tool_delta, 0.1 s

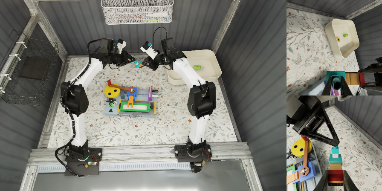R -10 722 645, -76 54 36, 46 6 88, 25. L -83 737 678, 78 51 36, 61 -74 -27, 11. Camera 959, -2 86 50, 100 3 0

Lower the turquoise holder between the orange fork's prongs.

R498500508500500500475 L500501500500500500489
